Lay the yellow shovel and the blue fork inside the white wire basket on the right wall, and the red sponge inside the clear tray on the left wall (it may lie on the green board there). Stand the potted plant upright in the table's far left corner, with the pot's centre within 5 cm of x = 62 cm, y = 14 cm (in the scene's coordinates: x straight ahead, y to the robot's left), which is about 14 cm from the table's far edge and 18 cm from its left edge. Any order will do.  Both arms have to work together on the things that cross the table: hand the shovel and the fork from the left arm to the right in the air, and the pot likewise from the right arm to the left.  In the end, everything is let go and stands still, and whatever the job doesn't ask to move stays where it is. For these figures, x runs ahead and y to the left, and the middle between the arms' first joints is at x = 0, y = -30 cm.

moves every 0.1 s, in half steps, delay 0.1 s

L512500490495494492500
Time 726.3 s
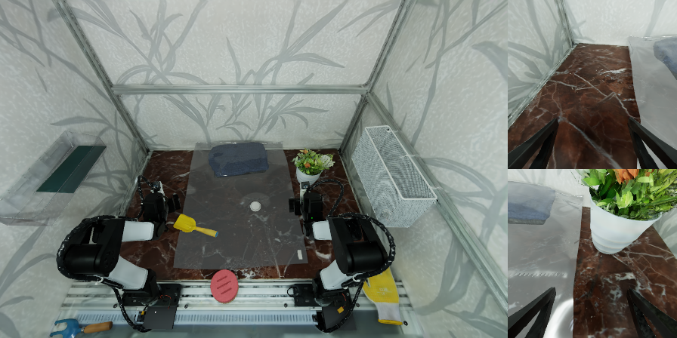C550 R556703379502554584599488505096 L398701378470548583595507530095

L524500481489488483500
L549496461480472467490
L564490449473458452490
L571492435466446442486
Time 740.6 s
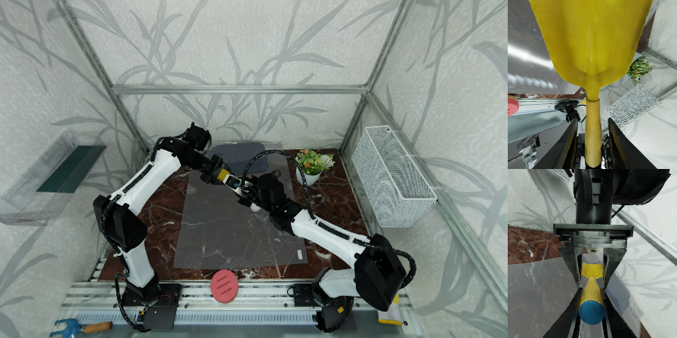C550 R481647362428526565547449572024 L478655369567574501551452571041

R627432462498516512490 L372484476496500509500
R637430453493526519490 L355508454497500514500
R643440449486538527490 L355540420500498530500
R648446453478550535490 L357562402501494543500
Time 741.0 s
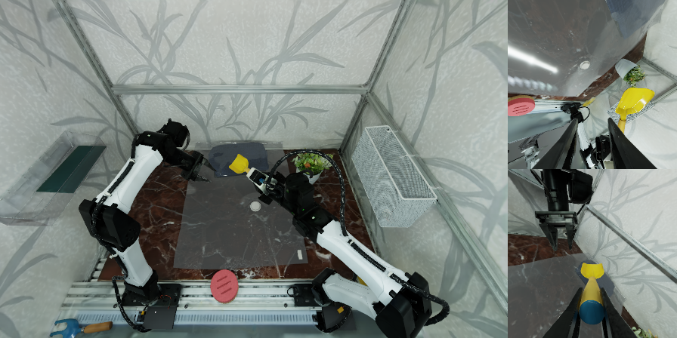C550 R501632357434516573559451564024 L459653369564577504550454573041

R654452460475558538490 L365576394505492555505
R661452464474562541490 L363584397505490560505
R666442466475566544490 L362594401505488562505
R669428461479566545490 L361596405506486564500
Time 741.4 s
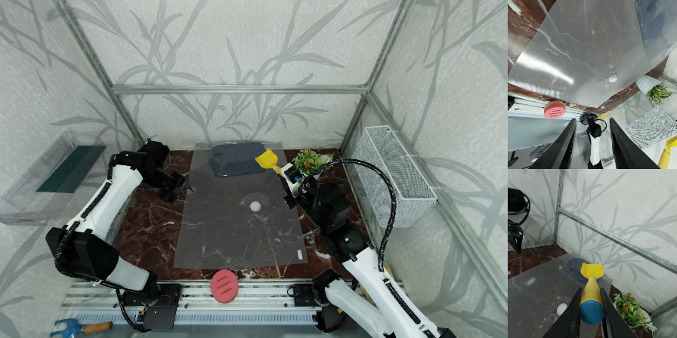C550 R524621351453510588582468547024 L439665352543590507556468576046

R668426456481564546490 L365598404504488563500
R666430456479562545490 L368596403504488563500
R662452462474554535490 L368598401500490564500
R649462468470540527490 L369598400498490563500
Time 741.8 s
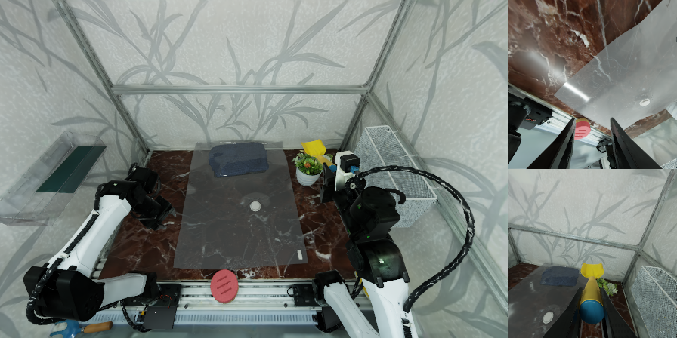C550 R556603344491505599599488509024 L420680335515598509558484580047

R636476480464524521490 L360584413495482554505
R615482490464508521490 L348570426492474544505
R599488497467492520490 L335548434493466529500
R592490498475488516490 L334538431491464518500
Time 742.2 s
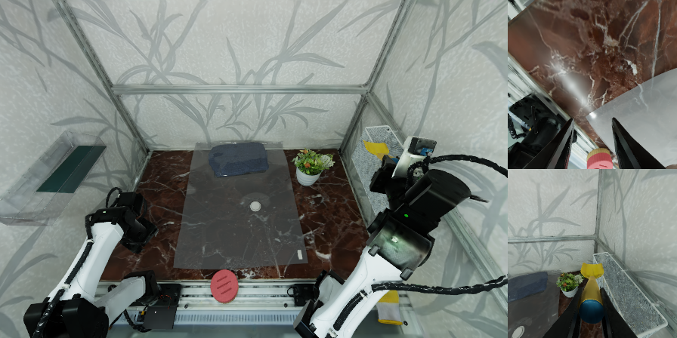C550 R593593340526520595597497475024 L395693320490599506543499590051

R591498498482484513490 L347530413493468512500
R588506499490482509490 L363528397493474508500
R565510499495482507490 L394530373492478505500
R537506499499484504490 L413530361493480502500
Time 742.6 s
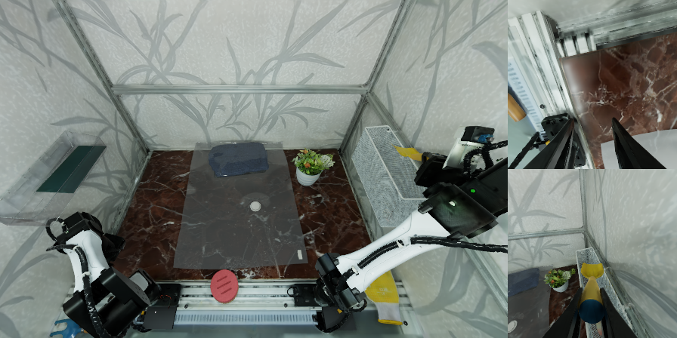C550 R616594340524529593597501475024 L369696304484599499512503599052

R496494499502484501490 L445530351493482502500
R475488499504486500490 L464530345496482500500
R471490498504488501490 L494530346496484500500
R475496497503492503490 L512530349495484502500
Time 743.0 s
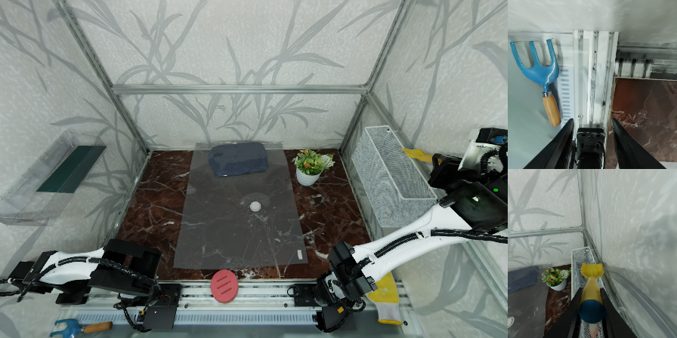C550 R618594341520529594598500479024 L360699276484598492488506599052

R477496498501494503490 L522526384495492502500
R480498497501494503490 L522522419497500501500
R480498497 L511518464500508500500
R484496496 L505516491502510501500
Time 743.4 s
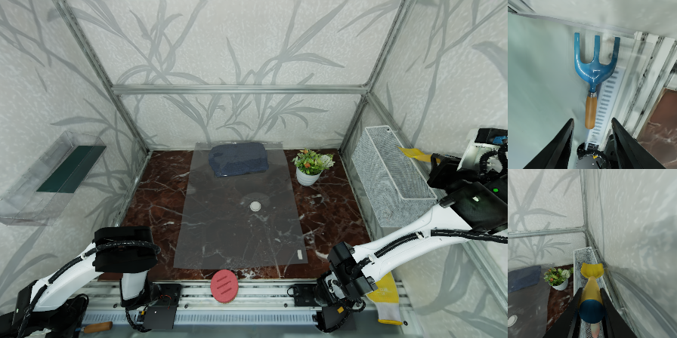C550 R617594341518529594598501481024 L363701259485598487478509597052

R488494498 L502514505502510501500
R494496498 L504512508502506501500
L506512507
L507514509
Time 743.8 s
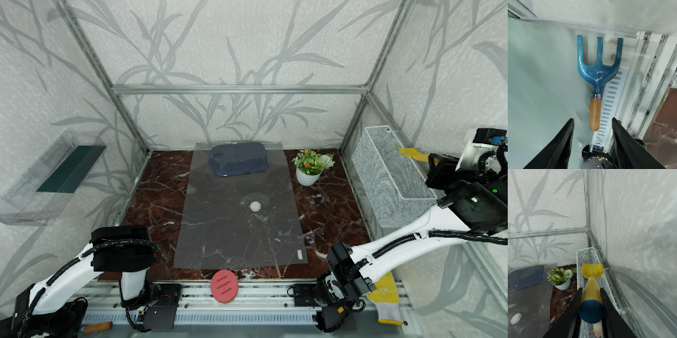C550 R615594340517528595598502482024 L363701258484598487481510598052

L506510507
L503504503
hold
hold
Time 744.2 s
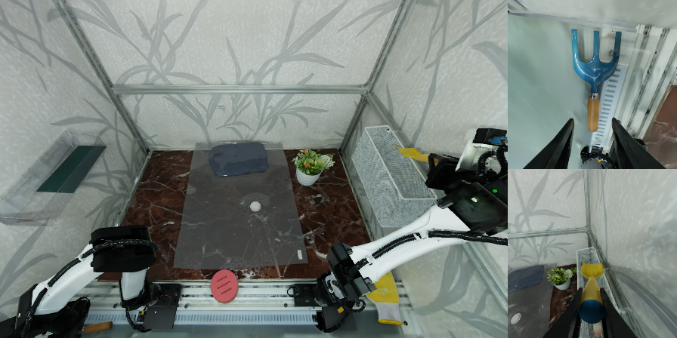C550 R615594340517528595598502482024 L364702259484598489483508598052

hold
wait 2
R500510504497500501490 L502506501501500498500
R499518508495500502490 L500510500503500497500
R499544519488500504490 L499522497505502493500
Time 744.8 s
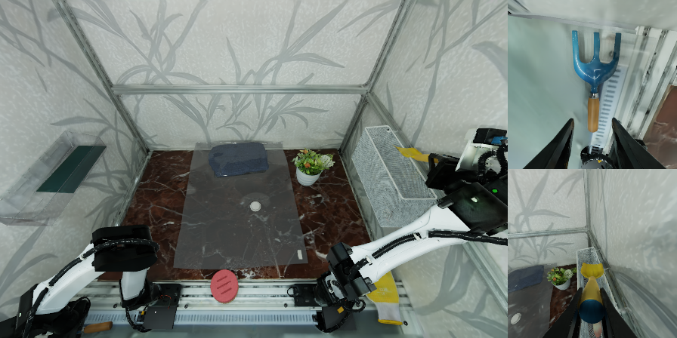C550 R615594340517528594598501482024 L364703259484598489482508598052

R501568526480500507490 L497532497506504489500
R505590532467500509490 L497542497507504488500
R515598529458504510490 L497546497507504488500
R521604529449504511490 L497544497506504489500
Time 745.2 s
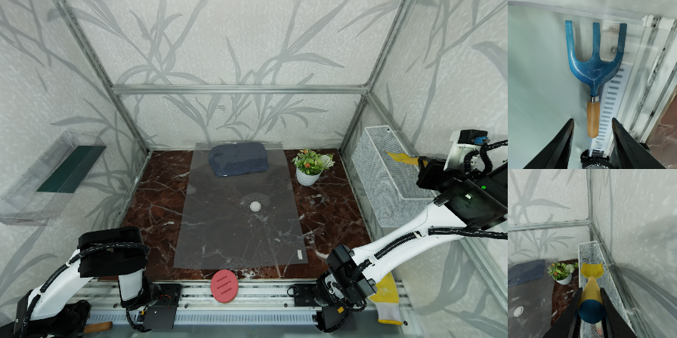C550 R614603345513539591599502485024 L364708259490599493484506599052

R526604529445506511490 L497542497506504489500
R521596523445506511490 L496536499505502491500
R517592517445506509490 L496534499505502491500
R512584507452506508490 L498528499505500493500
